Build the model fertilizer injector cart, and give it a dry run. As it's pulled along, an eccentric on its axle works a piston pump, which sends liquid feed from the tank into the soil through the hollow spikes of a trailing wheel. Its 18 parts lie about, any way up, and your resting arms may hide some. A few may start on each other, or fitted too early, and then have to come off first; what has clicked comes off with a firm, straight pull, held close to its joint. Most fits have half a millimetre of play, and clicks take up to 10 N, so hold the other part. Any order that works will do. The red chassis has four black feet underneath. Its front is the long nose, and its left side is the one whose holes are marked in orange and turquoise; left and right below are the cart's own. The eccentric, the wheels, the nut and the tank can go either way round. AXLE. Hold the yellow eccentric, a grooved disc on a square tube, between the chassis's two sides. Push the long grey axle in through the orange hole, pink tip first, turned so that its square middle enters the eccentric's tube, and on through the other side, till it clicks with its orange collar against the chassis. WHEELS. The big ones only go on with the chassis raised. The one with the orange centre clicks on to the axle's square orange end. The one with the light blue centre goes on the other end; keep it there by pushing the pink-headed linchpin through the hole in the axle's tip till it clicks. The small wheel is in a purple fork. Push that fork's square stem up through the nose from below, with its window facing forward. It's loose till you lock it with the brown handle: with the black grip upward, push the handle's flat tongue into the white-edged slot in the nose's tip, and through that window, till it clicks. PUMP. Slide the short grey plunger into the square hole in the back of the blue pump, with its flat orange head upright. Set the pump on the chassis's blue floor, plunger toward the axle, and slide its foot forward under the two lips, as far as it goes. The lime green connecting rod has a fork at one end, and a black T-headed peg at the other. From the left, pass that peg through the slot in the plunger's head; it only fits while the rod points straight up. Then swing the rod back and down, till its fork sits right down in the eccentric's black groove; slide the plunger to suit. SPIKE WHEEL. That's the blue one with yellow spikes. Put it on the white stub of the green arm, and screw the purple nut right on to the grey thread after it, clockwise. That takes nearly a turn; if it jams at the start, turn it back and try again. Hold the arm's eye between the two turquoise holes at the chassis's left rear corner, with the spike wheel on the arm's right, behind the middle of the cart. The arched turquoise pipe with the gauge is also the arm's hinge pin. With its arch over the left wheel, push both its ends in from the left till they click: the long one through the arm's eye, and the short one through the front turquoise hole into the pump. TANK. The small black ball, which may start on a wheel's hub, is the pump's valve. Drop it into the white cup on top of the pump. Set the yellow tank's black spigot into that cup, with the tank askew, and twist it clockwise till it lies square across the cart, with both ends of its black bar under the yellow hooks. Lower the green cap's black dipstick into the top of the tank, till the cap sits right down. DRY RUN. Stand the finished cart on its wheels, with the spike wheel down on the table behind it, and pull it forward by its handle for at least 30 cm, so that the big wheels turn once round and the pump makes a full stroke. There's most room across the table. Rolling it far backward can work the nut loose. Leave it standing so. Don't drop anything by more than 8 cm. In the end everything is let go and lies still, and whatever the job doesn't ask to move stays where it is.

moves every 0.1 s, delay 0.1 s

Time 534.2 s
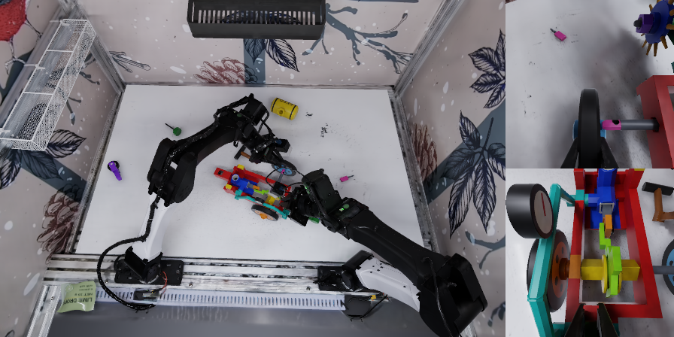C563 R517708323443575535541489590012 L519709358571564472457508410016

R499499501497503502490 L502496498499501497490
R499499502497503502490 L502496498499501497490
R499499502498503502490 L502496498499501497490
R499499502498503502490 L503496501
R499499502497503502490 L503497504499501499490
R500499502497503502490 L503497504
R500499502497503502490 L504498507
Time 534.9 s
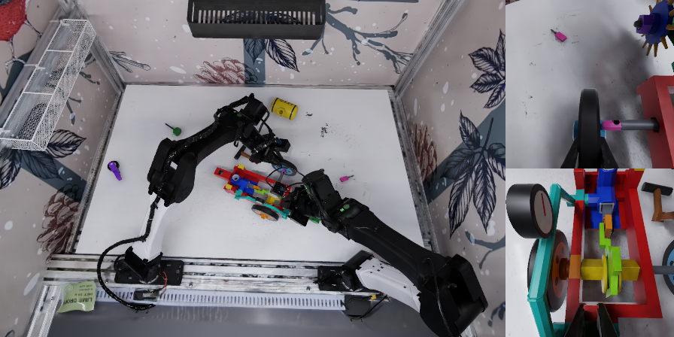C563 R517707324443574536540487591012 L519708359571565473457509410016

R499500501496504502490 L504502507498501499490
R499499501498502502490 L494522514499497507490
R499498501 L480548523498493515490
R499498501 L474561527498491519490
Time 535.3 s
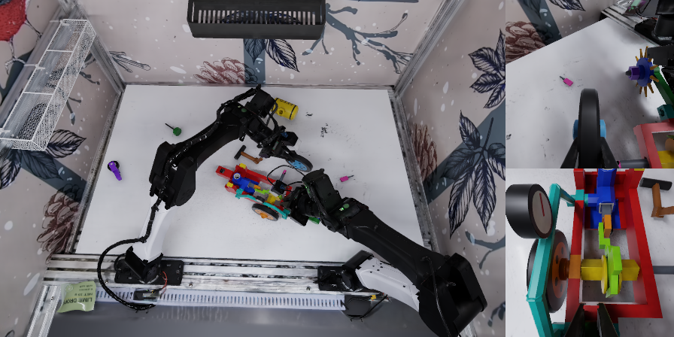C563 R518708324444575535545492589012 L528692353579550465451517415016

L473565528498490520490
L473569528498490520490
L473570528499490521490
L473570529499490521490
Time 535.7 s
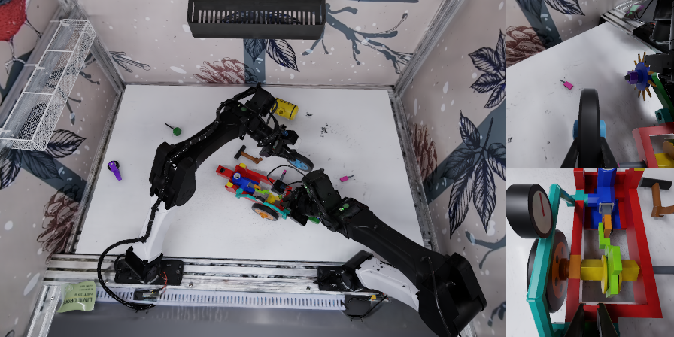C563 R518708324444575535545492589012 L528691353579550465451517414016

L475569527499490520490
L480566522500492519490
L486556514501494517490
L492541508502497514490
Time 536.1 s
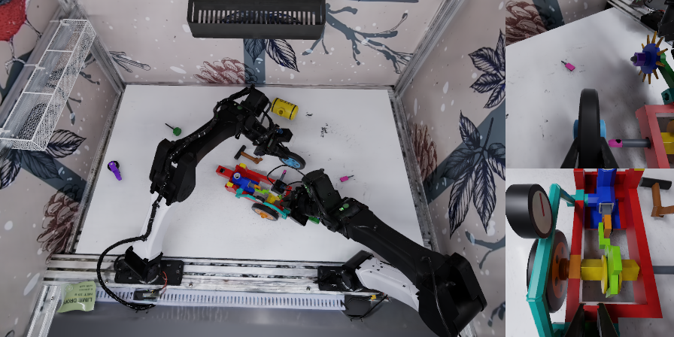C563 R518708324444575535545492589012 L523701359577555467455509411016

L494526507504498511490
L496513506505498507490
L497505506505498505490
L499501505504499503490
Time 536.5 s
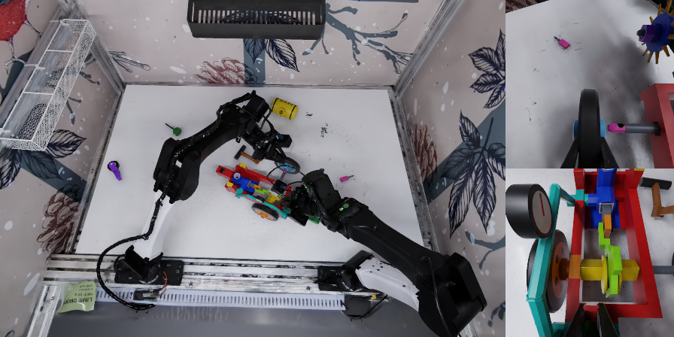C563 R518708324444575535545492589012 L521708360572562469456507410016

L500499503503499501490
L501496502
L502495501
L502495499
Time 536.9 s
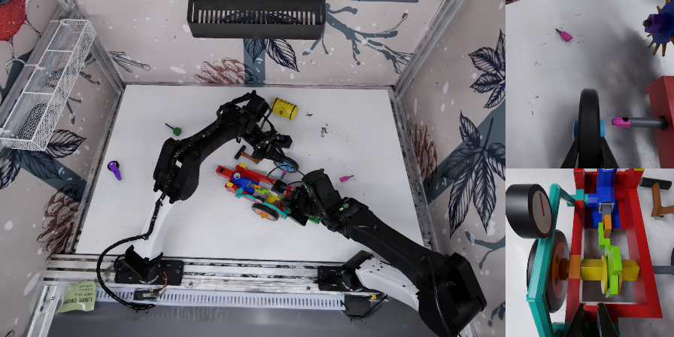C563 R518708324444575535545492589012 L521709361571564471457508410016

L501495499
L501496498
L501496498
L501495498
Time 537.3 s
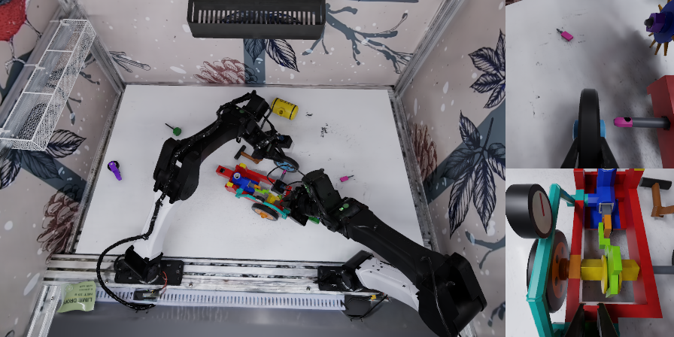C563 R518708324444575535545492589012 L521710361571564471457508410016

L501494499
L501494499
L500494500
L500495500
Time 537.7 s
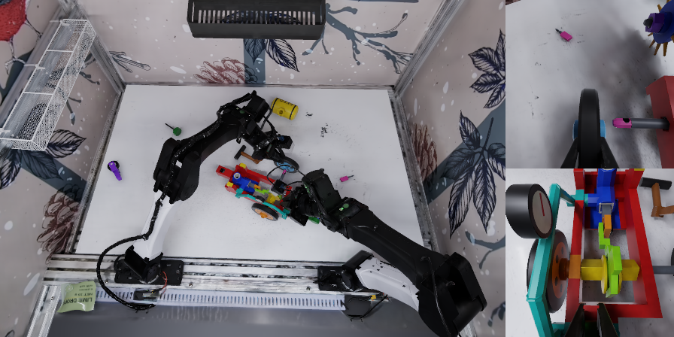C563 R518708324444575535545492589012 L521709361571564472457509410016

L500497500
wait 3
L502498498
L503497497500501500490
L504495496
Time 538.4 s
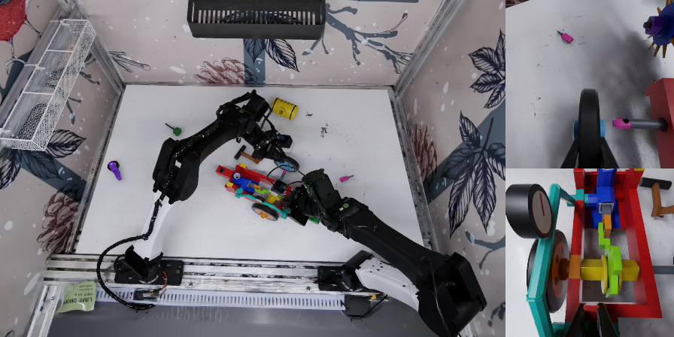C563 R518708324444575535545492589012 L521708361572564472457509410016

L505494496501502500490
L504494497
L503494499
L502495501
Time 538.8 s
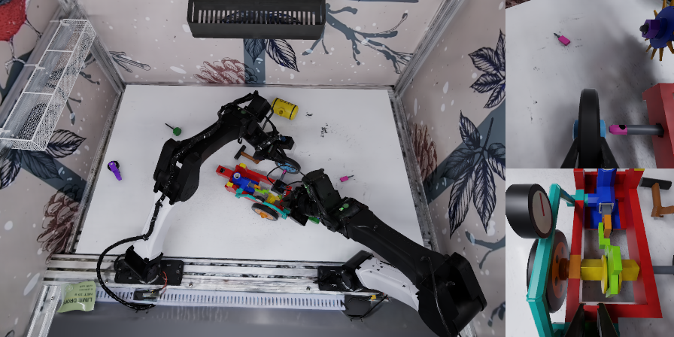C563 R518708324444575535545492589012 L522708359571564471456508411016

L501495502
L501495502
L501495502
L501497501
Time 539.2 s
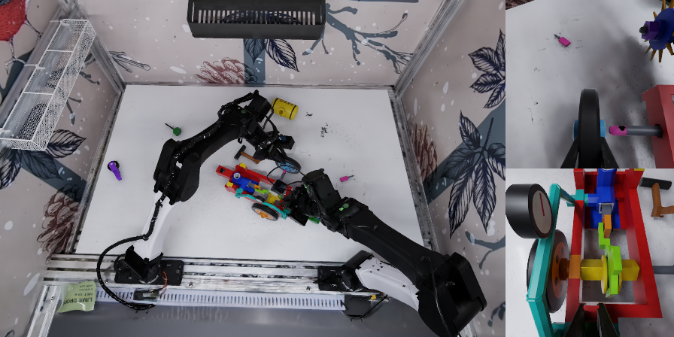C563 R518708324444575535545492589012 L522707360571564471456509411016

hold
hold
hold
L500501499
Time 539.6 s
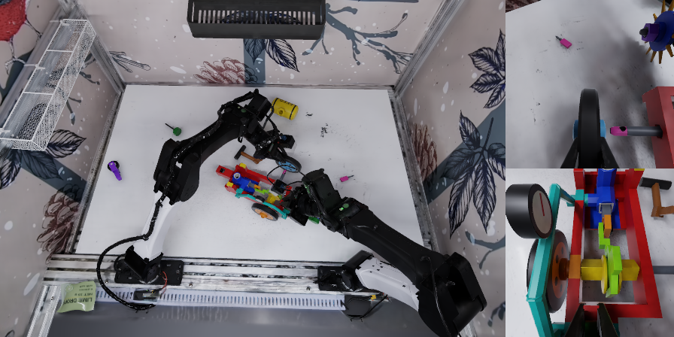C563 R517708324444575535545492589012 L522706360571564471456509411016

L499501497
L498501495
L497502494
L497502494
L497503494
L497504494
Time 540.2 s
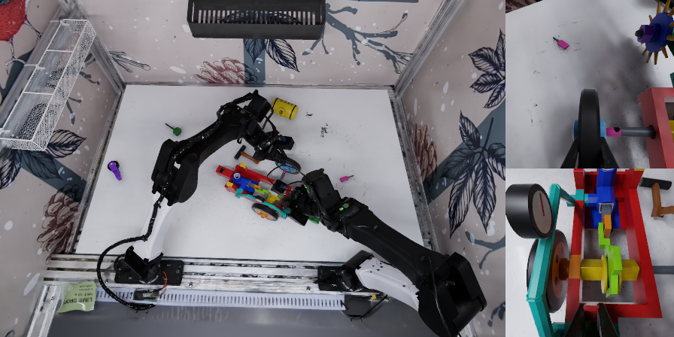C563 R517708324444575535545492589012 L522706358571564471455510411016

L496505492
L496505492
L497505493
L497505493497500502490
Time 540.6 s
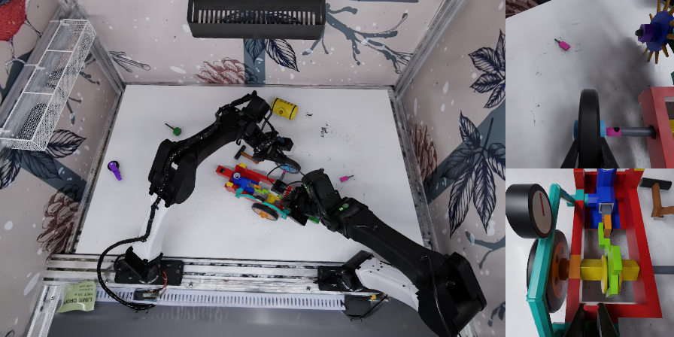C563 R517708324444575535545492589012 L522705358572563473455513411016

L497506493497500502490
L497506493497500502490
L497506493497500502490
L497506493497500502490
L498505494497500502490
